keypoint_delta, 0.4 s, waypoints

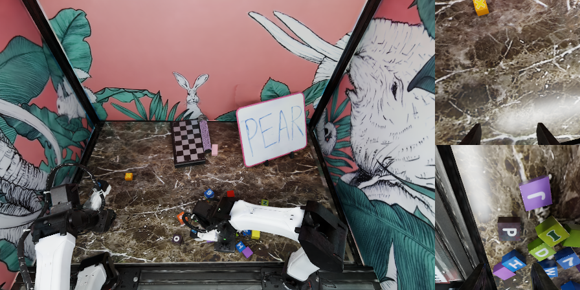R 47 839 240, 5 100 -3, 10 2 99, 45. L -359 761 304, 9 88 47, 98 1 -20, 54. Camera 910, 2 78 63, 100 -2 0

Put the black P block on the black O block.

R497554498493501509489498500 L500500500504500499496500501
